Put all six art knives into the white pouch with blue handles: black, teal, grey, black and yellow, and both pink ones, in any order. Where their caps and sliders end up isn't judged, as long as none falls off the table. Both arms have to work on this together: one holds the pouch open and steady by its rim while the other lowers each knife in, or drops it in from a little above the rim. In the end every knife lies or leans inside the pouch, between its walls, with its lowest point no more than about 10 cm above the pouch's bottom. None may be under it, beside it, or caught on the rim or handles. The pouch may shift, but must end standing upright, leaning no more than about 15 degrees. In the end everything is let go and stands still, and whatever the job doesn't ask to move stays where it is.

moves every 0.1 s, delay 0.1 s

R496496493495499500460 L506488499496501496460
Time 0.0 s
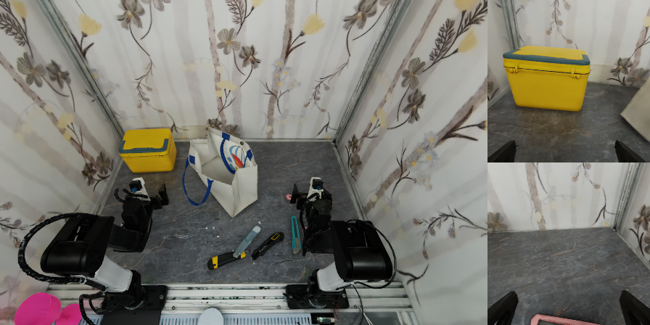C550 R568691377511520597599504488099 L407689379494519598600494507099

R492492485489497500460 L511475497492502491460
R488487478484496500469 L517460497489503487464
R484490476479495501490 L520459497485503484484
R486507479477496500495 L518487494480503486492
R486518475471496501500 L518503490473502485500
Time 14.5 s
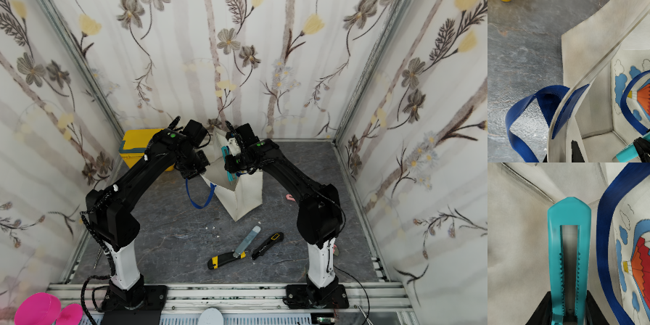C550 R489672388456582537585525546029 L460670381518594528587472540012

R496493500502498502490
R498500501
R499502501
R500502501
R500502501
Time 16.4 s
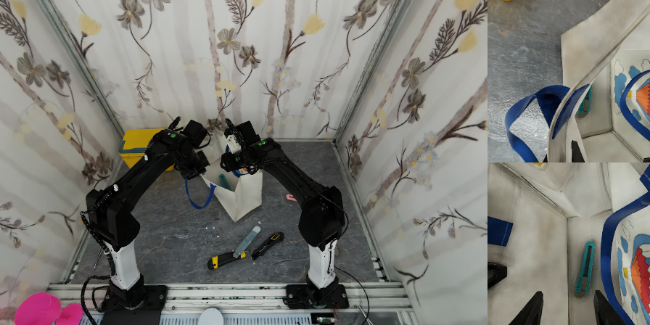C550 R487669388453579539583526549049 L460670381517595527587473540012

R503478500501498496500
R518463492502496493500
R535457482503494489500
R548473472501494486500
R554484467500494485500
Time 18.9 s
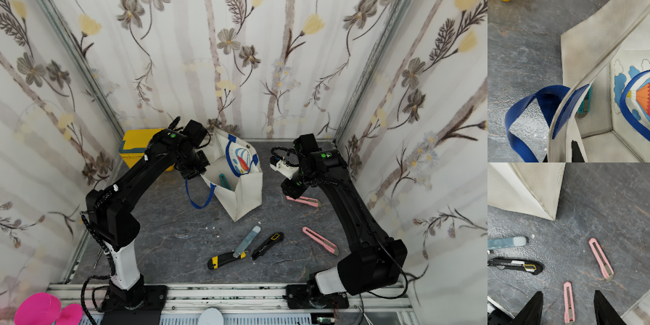C550 R544666359488594531570485570049 L460670381517595528587472540013

R538523468493495491500
R531517472494496493500
R529518472493496493500
R529521471493496494500
R534527468491497493500
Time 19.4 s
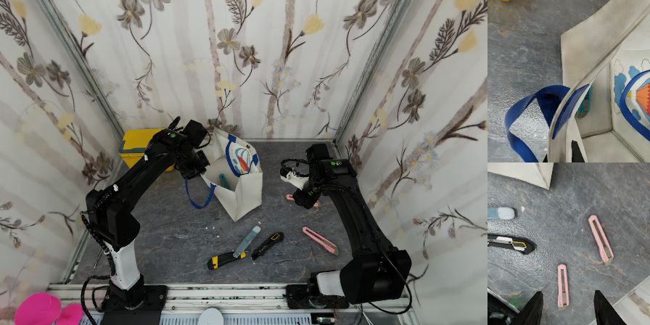C550 R555672354495596526567484573049 L460670381517595528587472540013

R527521473493497495500
R525521476494497495500
R525523476494498496500
R529529473492499496500
R523522477494499497500
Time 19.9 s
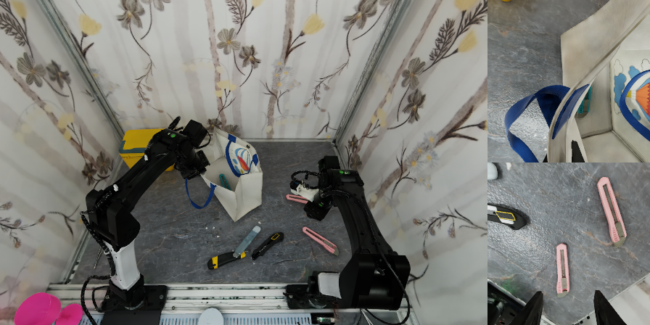C550 R567683346502599516566487574049 L460670381517595528587472540012

R520525479494498498500
R519528480494498498500
R521534477493499498500
R517528480494499498500
R511527485495497499500
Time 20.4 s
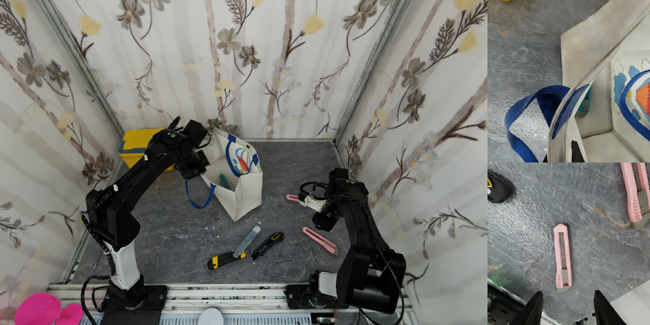C550 R576693340505600509567491573049 L460670381517595528587472540012

R506525488496496500500
R504526488495496500500
R503523488495497500500
R503519489495498500500
R502516489495498501500
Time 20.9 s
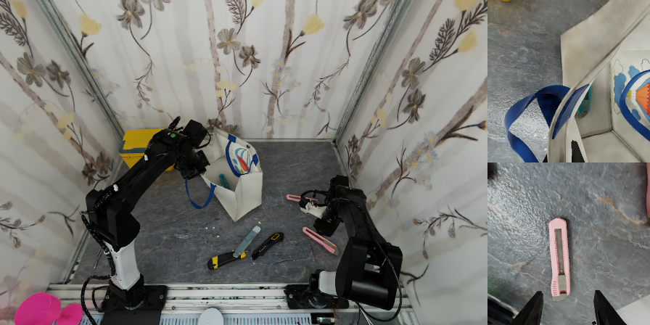C550 R579702339506600507565491576049 L460670381517595528587472540012

R502514488495498501500
R501514486495498501500
R500514485495499501500
R500514485495499501500
R500511486495499501500
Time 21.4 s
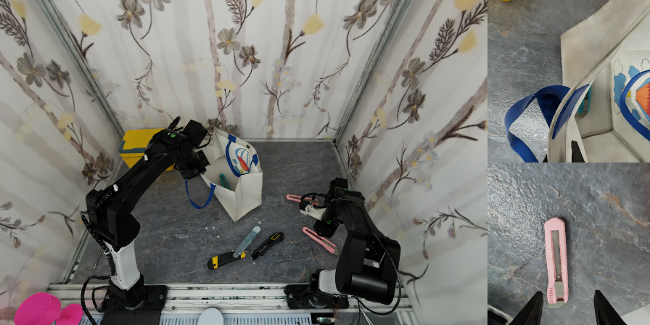C550 R580706339506600506564491577049 L460670381517595528587472540012

R500508486495499501500
R499506486495499501500
R499505485495500501500
R499505485495500501500
R498505485495500502500
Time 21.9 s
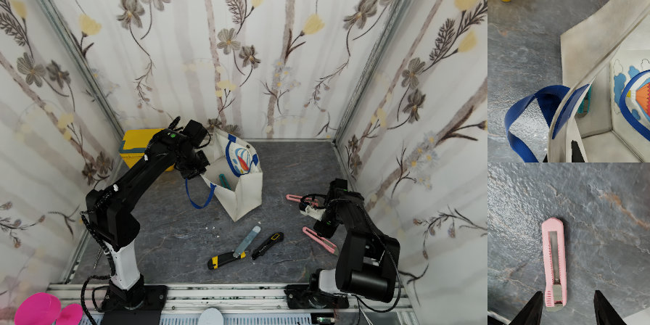C550 R580707340506600506563491577049 L460670381517595528587472540012

R498504487496500501500
R498501490497500501500
R498500493
R499498496
R499498498
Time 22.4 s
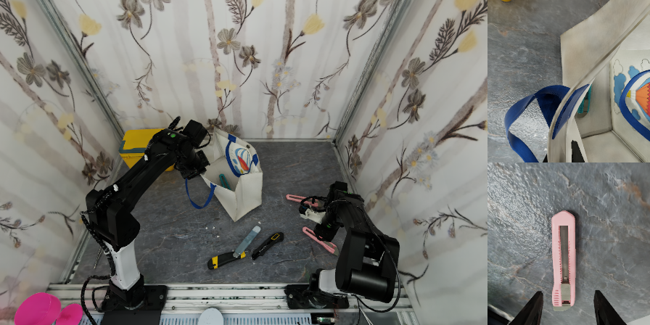C550 R580709336505600502563495577049 L460670381517595528587472540012

hold
hold
hold
hold
hold
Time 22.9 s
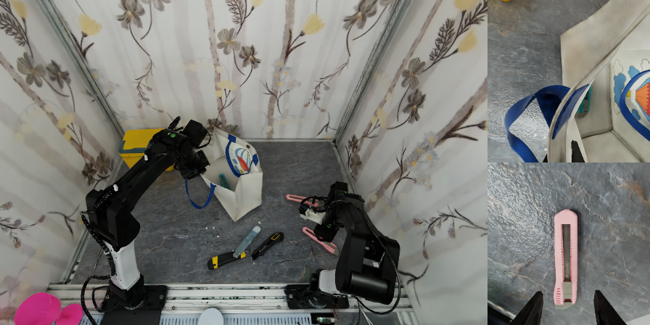C550 R580708336505600502563495577049 L460670381517595528587472540012

hold
R499511500 L501501500
R498522499 L501503500499500500490
R498529501 L502504500
R500530506 L503506500498500501490
R501525510 L503507500497500501490
R502521512503501500500 L503508500497500501490
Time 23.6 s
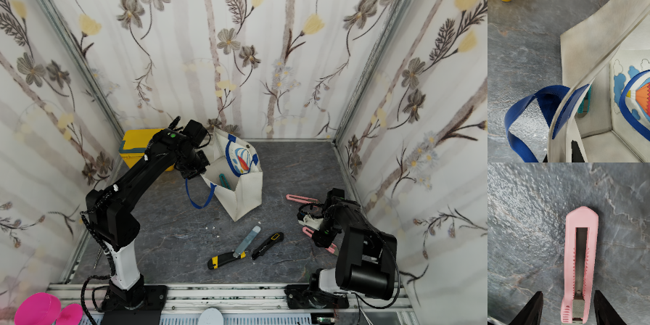C550 R579715332504600499563498577049 L460670382517594528587472541012

R502514512504501500500 L502510498496501501490
R501510510503501500500 L501510497496501502490
R500506508502500500460 L501510497496501502490
R500505507502500500460 L501509497496501502490
R500504505501501500470 L500508496496500502490
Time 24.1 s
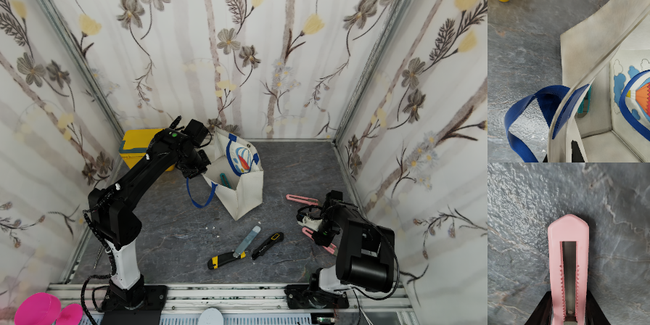C550 R579720334505600501563496577031 L461670383518594528587472541012

R500504505501501500473 L500507496497501501490
R500504505501501500473 L500507495497501501490
R500504504501501500473 L500507496497501501490
R499489503 L500507496497500501490
R499475503 L499507497497500501490
R498460506504500500490 L499504498
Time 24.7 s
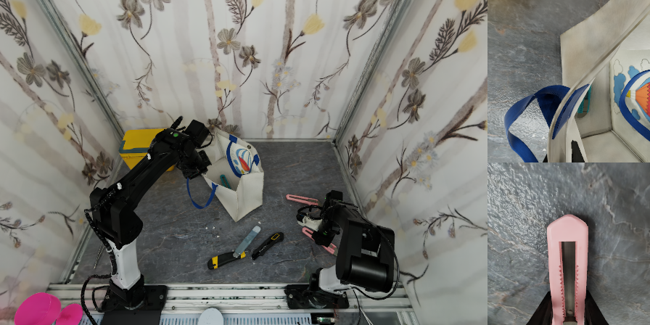C550 R579720334505600501564496577029 L461671382517595526587473541012

R495449507506498499490 L499502498
R492447504507497499490
R491462499503498500490
R488465498502497501490
R485463501502496501490
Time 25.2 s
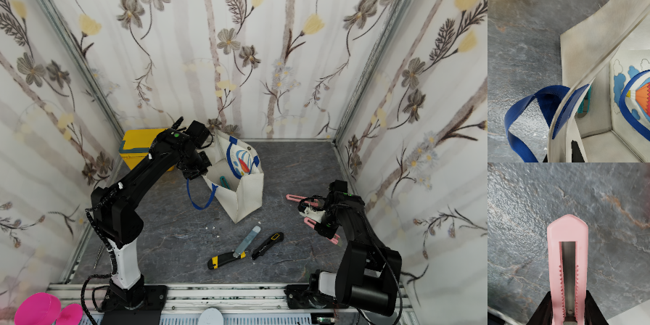C550 R579704338507599510561488578029 L461672382517595525587474541012

R482455506505494500490
R486463506506496500490
R484465505506496501490
R482465505505496502490
R477457511507494502490
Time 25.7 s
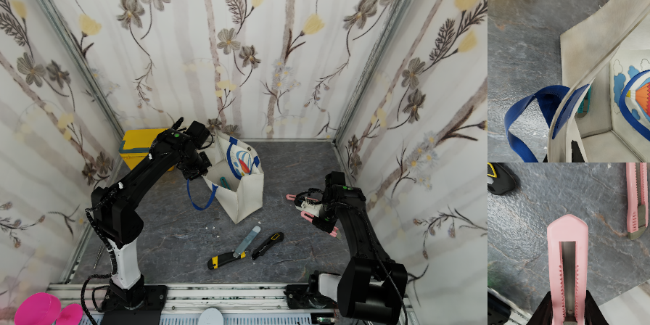C550 R573692340507599516555483582029 L461673381517596524587474541012

R482464510507496502490
R480466509507497503490
R478466508506497503490
R473460513508495504490
R479467511507497504490
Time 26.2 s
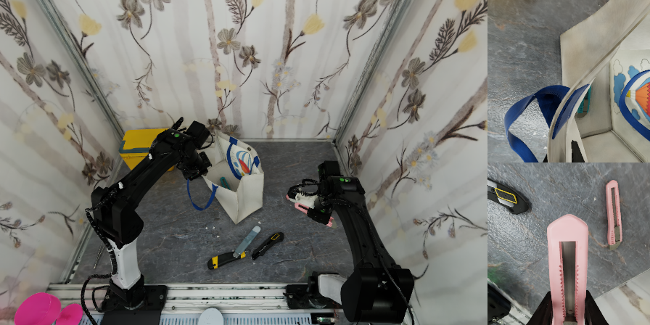C550 R566679345504597523548478585029 L461673381517596524587474541012

R478471512506498505490
R475472512505498505490
R469466517506497506490
R476471514506499506490
R476472513505500507490
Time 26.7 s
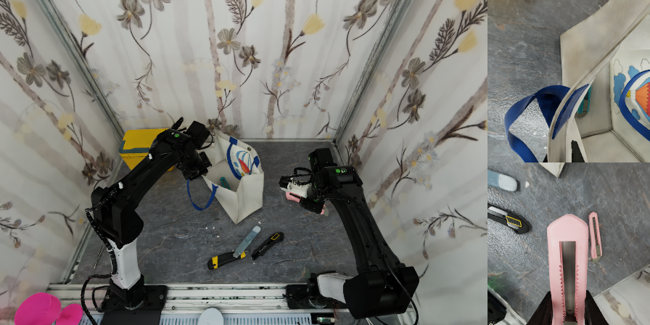C550 R556668351499595532544472585029 L461673381517596524587474541012

R473473513505501507490
R467467518506500508490
R474473514506500507490
R474474515505502508490
R471474515504503509490
